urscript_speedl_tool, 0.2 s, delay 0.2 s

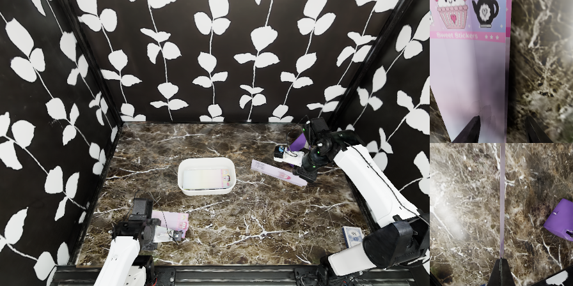R 300 666 417, -15 97 20, 40 -13 91, 0. L -213 852 262, 2 96 28, -7 28 -96, 48. Camera 878, 1 77 64, 100 -2 0

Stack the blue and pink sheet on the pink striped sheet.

speedl(in_tool([0.000, 0.000, 0.000, 0.00, 0.00, 0.00]), a=5) # right
rq_move(255) # right
speedl(in_tool([-0.003, -0.084, -0.113, -0.47, -0.01, -0.01]), a=5) # left
rq_move(77) # left
